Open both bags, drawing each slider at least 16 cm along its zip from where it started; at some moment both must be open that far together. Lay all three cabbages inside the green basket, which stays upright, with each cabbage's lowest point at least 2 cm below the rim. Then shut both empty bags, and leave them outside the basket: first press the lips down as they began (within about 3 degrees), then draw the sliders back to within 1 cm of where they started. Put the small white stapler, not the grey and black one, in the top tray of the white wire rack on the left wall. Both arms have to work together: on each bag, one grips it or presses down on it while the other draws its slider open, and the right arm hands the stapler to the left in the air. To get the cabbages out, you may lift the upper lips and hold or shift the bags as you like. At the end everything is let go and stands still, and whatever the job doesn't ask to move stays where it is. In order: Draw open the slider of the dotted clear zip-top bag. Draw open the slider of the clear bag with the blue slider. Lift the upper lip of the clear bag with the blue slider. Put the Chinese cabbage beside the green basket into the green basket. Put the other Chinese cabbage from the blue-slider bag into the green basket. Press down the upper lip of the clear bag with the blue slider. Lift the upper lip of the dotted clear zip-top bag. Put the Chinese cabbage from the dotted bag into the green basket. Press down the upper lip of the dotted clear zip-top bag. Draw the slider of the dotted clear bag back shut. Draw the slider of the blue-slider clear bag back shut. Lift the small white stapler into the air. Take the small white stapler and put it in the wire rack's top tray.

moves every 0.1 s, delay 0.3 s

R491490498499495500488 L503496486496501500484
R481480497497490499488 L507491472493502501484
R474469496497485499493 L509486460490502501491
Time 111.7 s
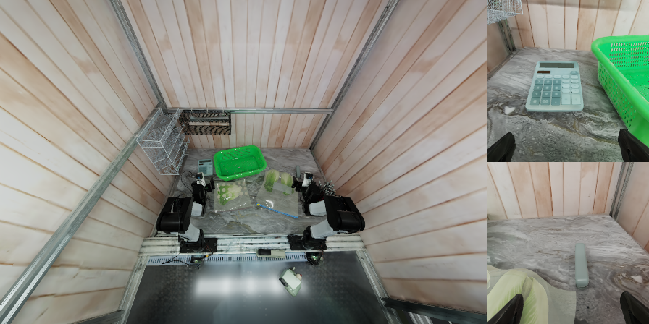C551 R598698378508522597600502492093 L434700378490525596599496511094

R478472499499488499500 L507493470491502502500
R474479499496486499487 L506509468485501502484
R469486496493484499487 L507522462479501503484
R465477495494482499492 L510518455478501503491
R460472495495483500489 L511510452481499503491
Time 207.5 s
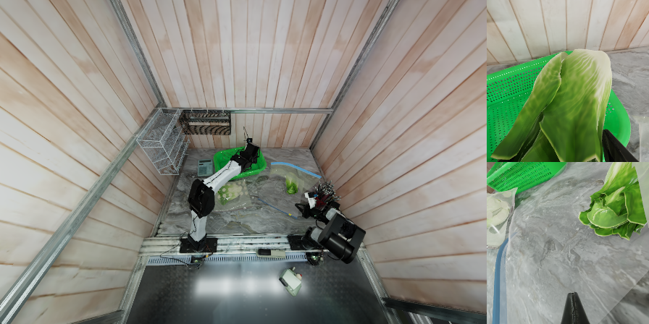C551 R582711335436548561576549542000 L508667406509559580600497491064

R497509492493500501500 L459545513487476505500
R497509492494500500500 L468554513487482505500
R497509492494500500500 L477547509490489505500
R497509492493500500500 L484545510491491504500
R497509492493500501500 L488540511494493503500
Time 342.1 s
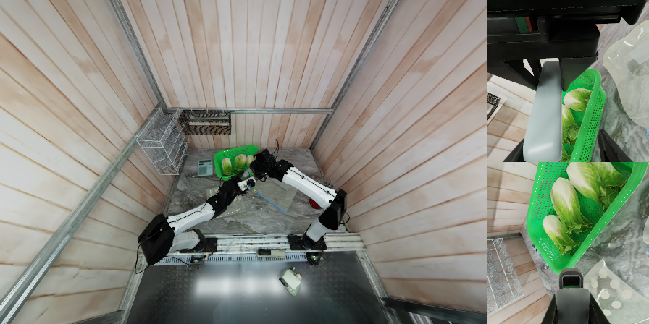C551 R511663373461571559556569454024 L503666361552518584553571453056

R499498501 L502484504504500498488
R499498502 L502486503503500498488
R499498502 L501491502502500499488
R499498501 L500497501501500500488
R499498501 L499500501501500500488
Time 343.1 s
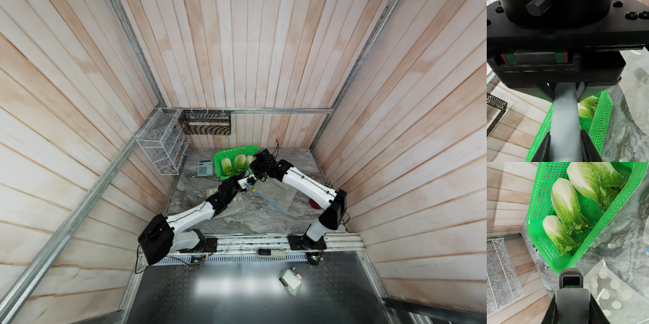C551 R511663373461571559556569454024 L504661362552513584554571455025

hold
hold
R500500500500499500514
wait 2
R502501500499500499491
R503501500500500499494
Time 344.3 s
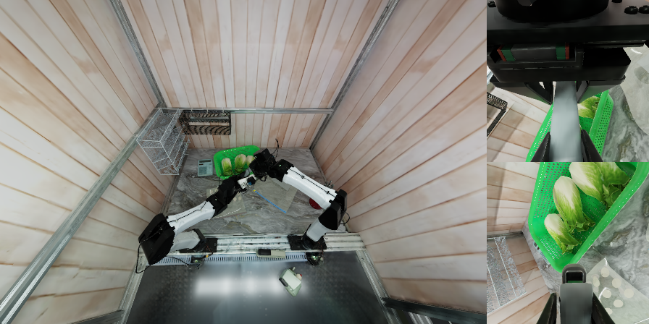C551 R511662373460570559555570454029 L504661362552513584554571455025

hold
R501502499500500499526
R501501499500500499526
R501501500500500499515
hold
hold
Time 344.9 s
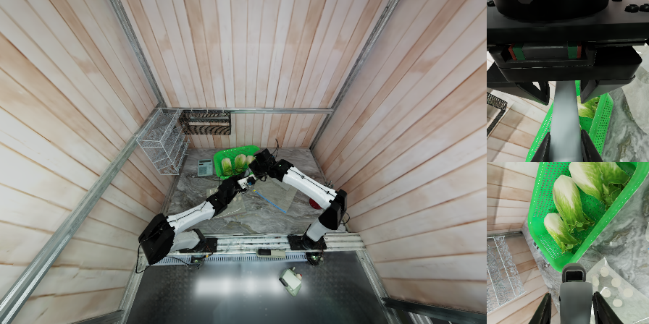C551 R510662372460571558555570454047 L504662362552513584554571455025

hold
R511491496
R521480493
R530469489
R525467490
R524468489503498501500 L487493495
R523477488502496498500 L474487491
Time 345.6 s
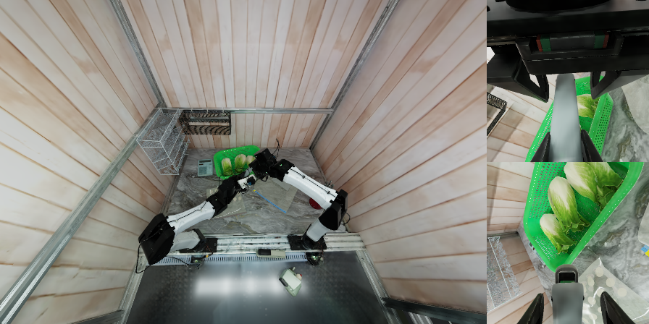C551 R515661371462573557557567453054 L504662362552513584554571455025

R526483488501495496500 L463483487
R520486491501495497500 L471490492
R520489491502492494500 L474497494496499501500
R520494491504488491500 L475503496493498501500
R520496492504488490500 L473503496492496500500
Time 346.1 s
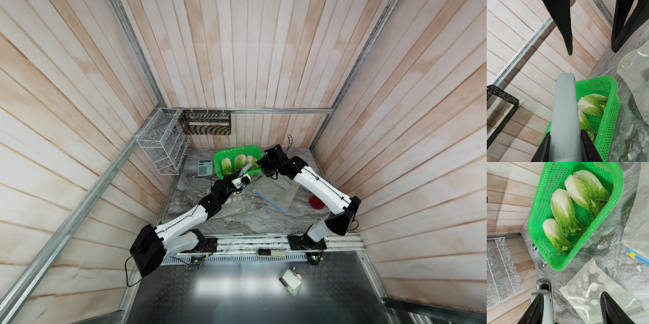C551 R523653369462572558559567455054 L496654359551508585558571459025

R524498491505485488500 L469493499493492494500
R527502490505483485500 L468487502492488489500
R521504491503486487500 L476491505492490491500
R522507490503485486500 L473483507493487488500
R523508489504483485500 L467477508493484486500
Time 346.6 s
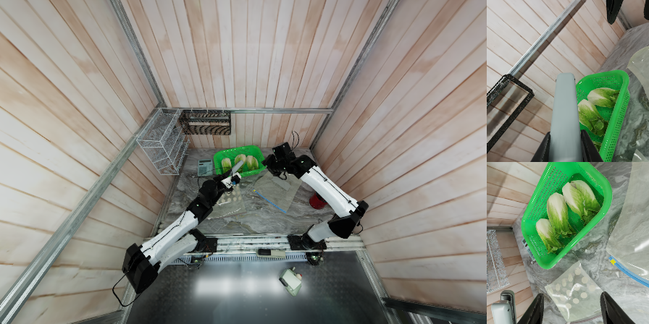C551 R532651368464574557573560468054 L483649357546508588564567461025

R519506490503486488500 L471479507494486488500
R523504490504485487500 L467476507495484486500
R523505490505483486500 L465476507494483485500
R519506491503486488500 L470483507494485488500
R522506491503485487500 L467479506494483486500
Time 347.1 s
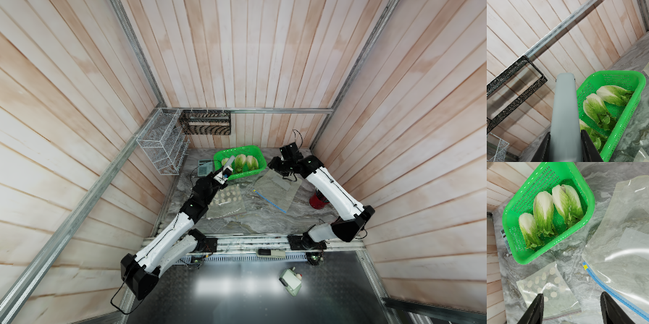C551 R540653366468577554585549481054 L475643358536507593576556467025

R523506491504483485500 L464478506494482485500
R519505491503486488500 L469483506494485487500
R522505490504485487500 L466481506494484486500
R523505490504483486500 L465483507493483485500
R519506492503486488500 L471488507493485488500
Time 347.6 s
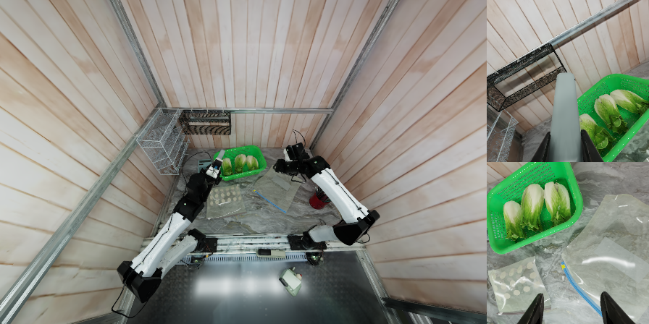C551 R549655365472580553594534498054 L464634360520507598588542479025

R521506491504485487500 L468484506494484487500
R522507491504483485500 L466485506493483486500
R518507491503486488500 L470488506493485488500
R521505492504485487500 L468485505493484487500
R522507492504484486500 L466486505492483486500
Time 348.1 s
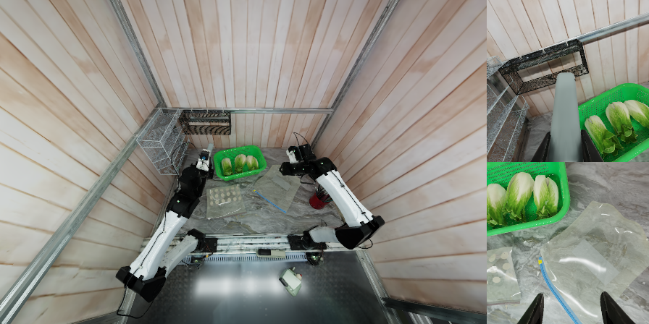C551 R558656363476582552597518515054 L454626362505509599596526493025

R518506492503487488500 L470489505493485488500
R510504493502491493500 L467489506494485487500
R502503495501494497500 L465491508493485486500
R500503496500496499500 L468492508493486488500
R499503496 L469491511494489490500
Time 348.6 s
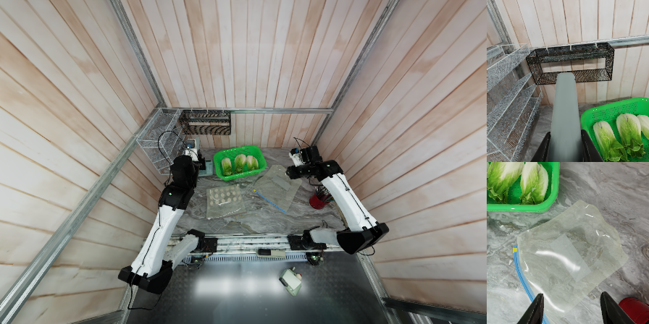C551 R566657362482583553595501530054 L442617364488514598599511510025

R498502496 L469493513494491493500
R498502497 L468493515495492495500
R499500498 L469493519496495496500
L469494521496497497500
L466491523497497498500
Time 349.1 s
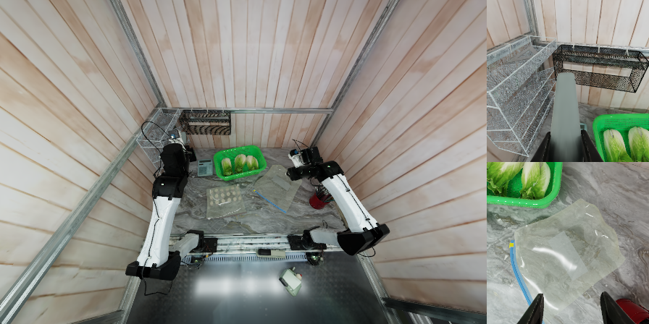C551 R567658361482583552594499535054 L427610368471520594596500529025

L467490525498497498500
L467491525498498499500
L466491525498498499500
L477495518
L476499517496502499500
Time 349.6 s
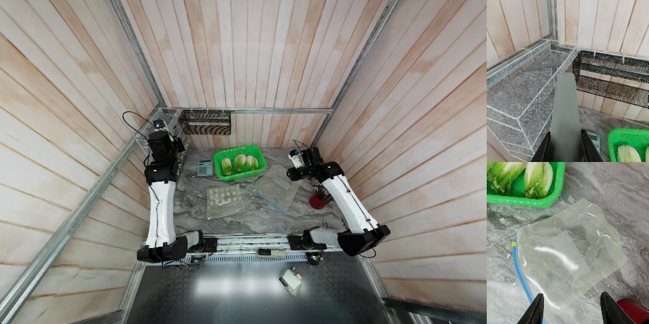C551 R566658360481583552593500536054 L413606376465522591593498536025

L472503517495504499500
L466502518495504500500
L465508521494505499500
L467512522493508499500
L470511519494508498500
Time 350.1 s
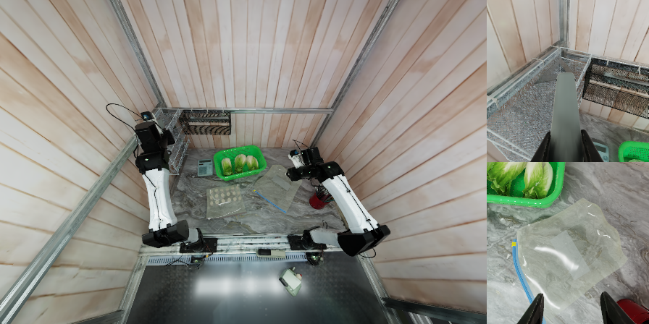C551 R566658360481583552593500536054 L398602383463523590592497539025

L472515517493508498500
L478518515492508497500
L485516512492507498500
L492521508490505497500
L498524504489504496500
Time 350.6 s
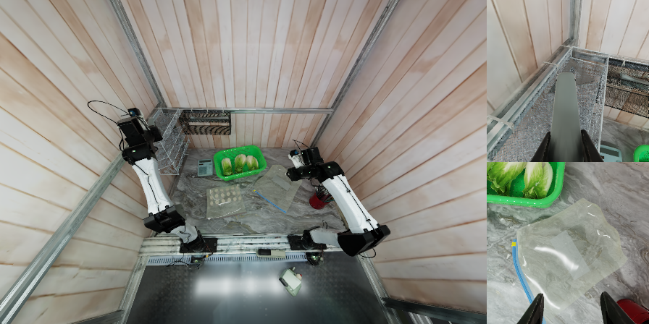C551 R566658360481583552593500536054 L385604389468528591594497534025

L500525502489503496500
L498521502491502497500
L497521502491501497500
L497520503492501497500
L497520503492500497500
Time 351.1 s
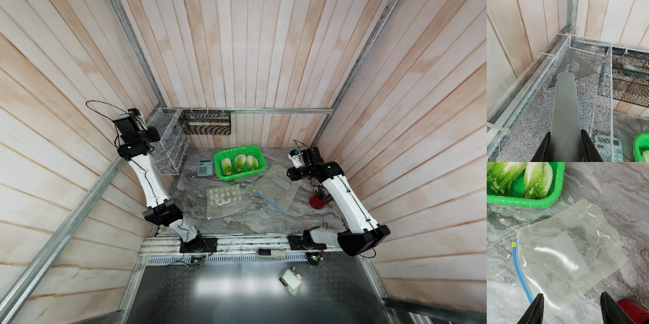C551 R566658360481583552593500536054 L384609390473536589595497530025

L497520503492500497500
L497519503492500497500
L497518503492500498500
L497515503494500498500
L496513503495500499500
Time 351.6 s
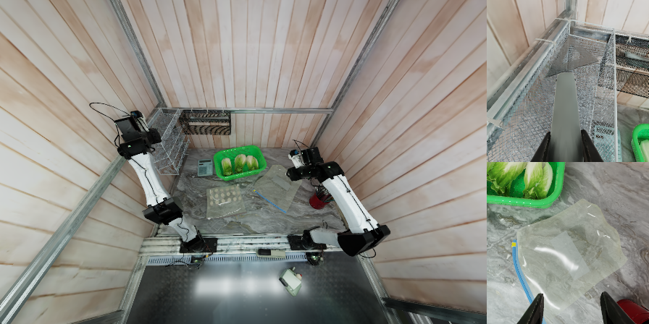C551 R566658360481583552593500535054 L384613390474543587595497530025

L496511502496500499500
L497510503496500499500
L496509503497500499500
L496509503497500499500
L496509503
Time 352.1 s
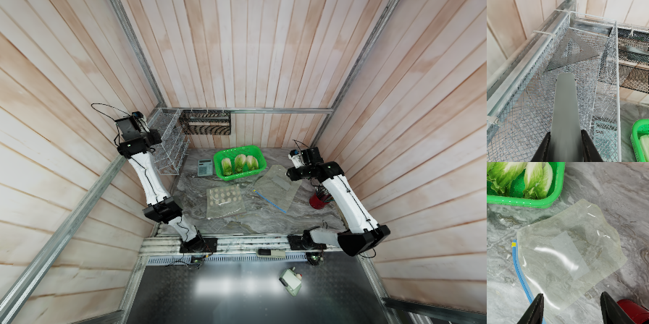C551 R566658360481583552593500535054 L384615390475546585595497530025

L497507502
L498507501
L498506500
L498506500
L499506500
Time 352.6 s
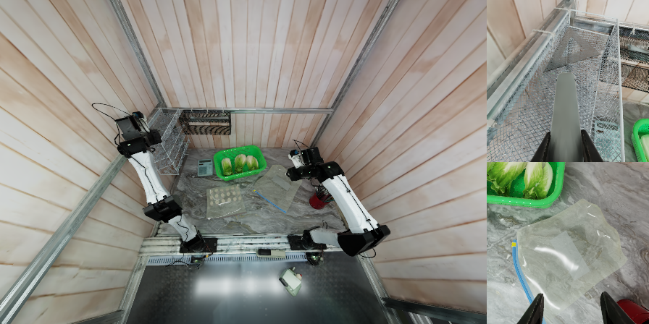C551 R566658360481583552593500535054 L384615391475546585595497530025

L499506500
L499506500
L499506500
L499506500
L499506500
L499506500
L500505500
L499506500
L499505500
L500505500
L499505500498499500514
L499505500
L501505500498500499496
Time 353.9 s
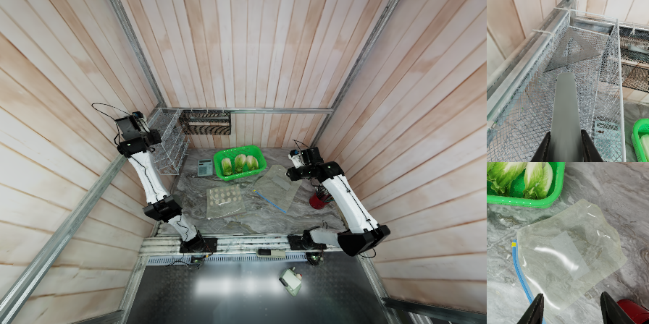C551 R566658360481583552593500535054 L384615391475546585596497529025

L504505501498501499488
L504505501499501499492
L502498501
L502498500
L501498498
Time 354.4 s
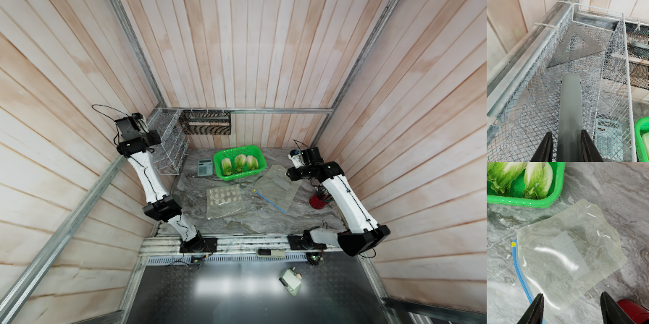C551 R566658360481583552593500535054 L383617391475548584595496530026

L501498498500500500525
L501498498500500500525
L504498500500501500514
L511498503501503499500
L511498503501503498500
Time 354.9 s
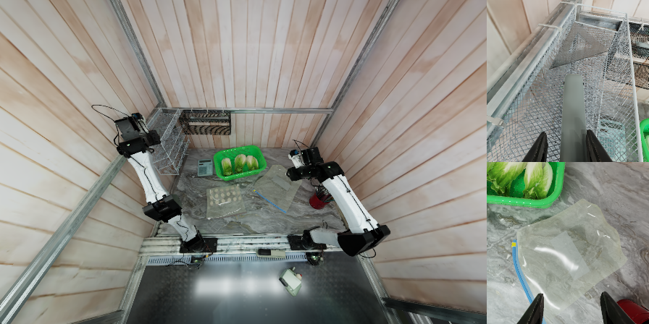C551 R566658360481583552593500535054 L381617390472548583595498532042

L511498503501503498500
L514491492501503499500
L517483482501503499500
L522478470501503499500
L526473459501503499500
L531469454505503501500
L532466453510503503500
L529468456512502505500
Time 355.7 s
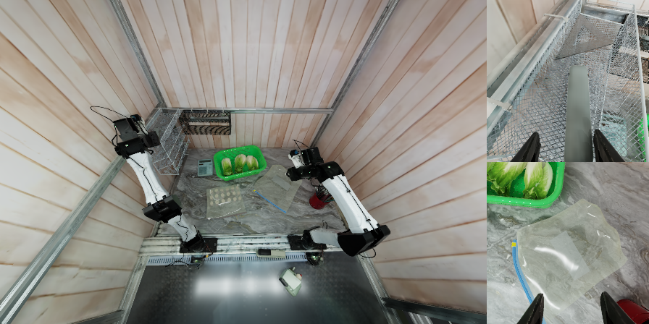C551 R566658360481583552593500535054 L383619385473554580594497533049

L520467472513502506500
L513466482514502506500
L505469487513500507500
L503473486512499506500
L503468485513498507500
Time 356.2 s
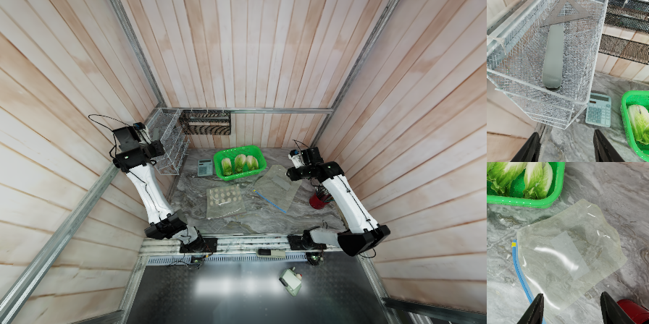C551 R566658360481583552593500535054 L394617370477555580595495530049

L502464486514498508500
L501464489514498508500
L499466490514498508500
L498468491513498508500
L498468491513498507500
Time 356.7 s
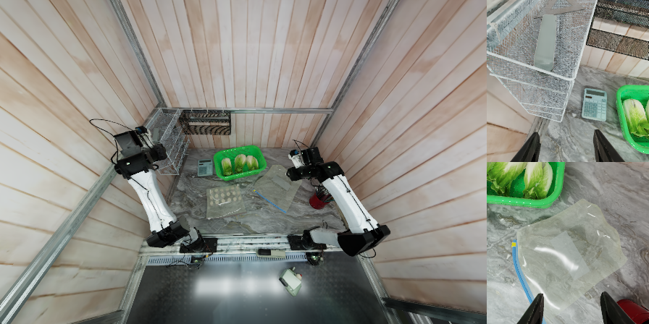C551 R566658360481583552593500535054 L398619365479555581595494529049

L498467492513498507500
L496467494513498507500
L495467496513498507500
L494468497513498507500
L494468498513498507500
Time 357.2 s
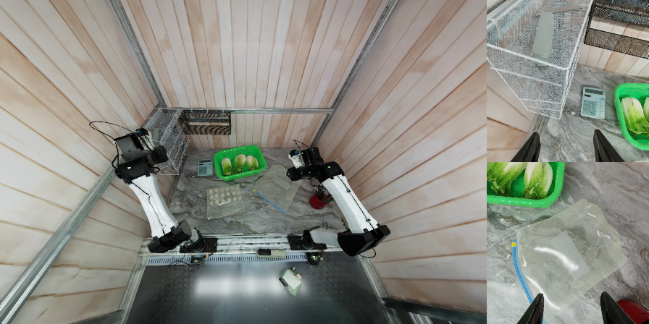C551 R566658360481583552593500535054 L400618362479554581596494529049

L494467498513497507500
L494466498513497507500
L495469498512498507500
L495475499509498506500
L494483501506499504500
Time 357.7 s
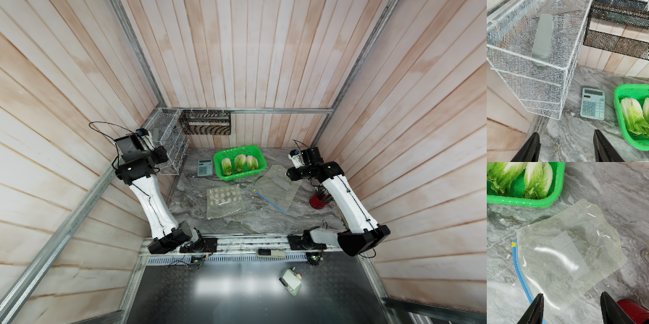C551 R566658360481583552593500535054 L401617362478551583596495529049

L494491502503499502500
L496496502
L498500503
L499503503
L499503502
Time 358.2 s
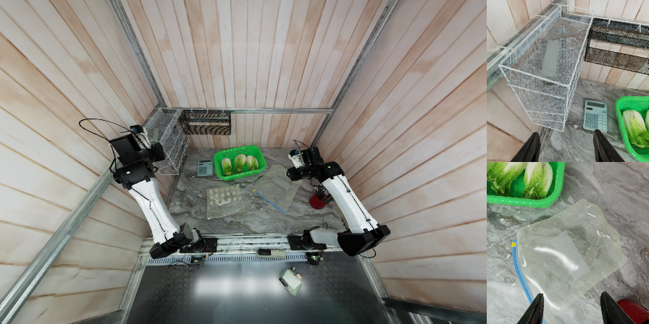C551 R566658360481583552593500535054 L400610362474543587595497530049

L500503501
hold
hold
hold
hold
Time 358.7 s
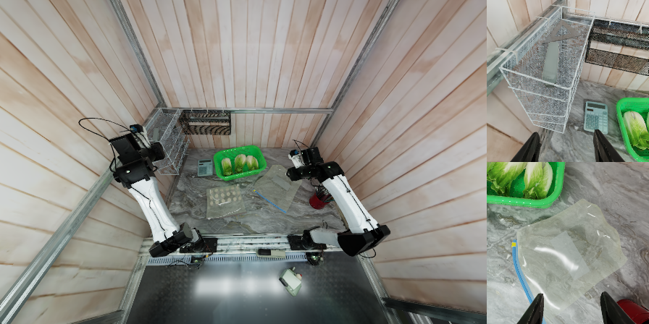C551 R566658360481583552593500535054 L399610362474543587595497530049

hold
hold
hold
hold
hold
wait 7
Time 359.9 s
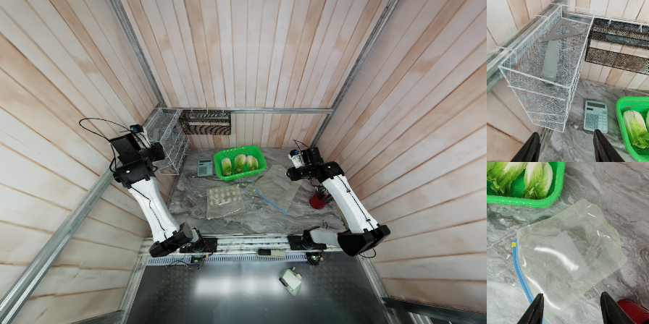C551 R566658360481583552593500535054 L399610362475544586595497530049

hold
hold
hold
hold
hold
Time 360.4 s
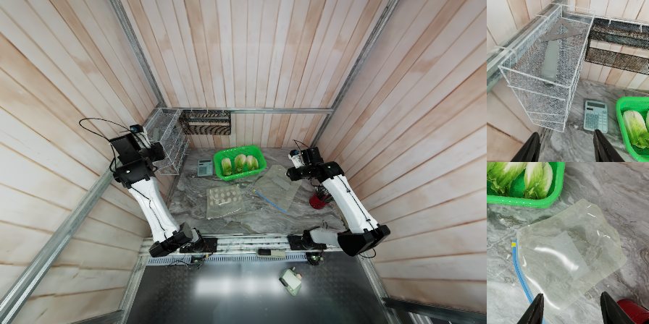C551 R566658360481583552593500535054 L399610362475544586595497530049

done
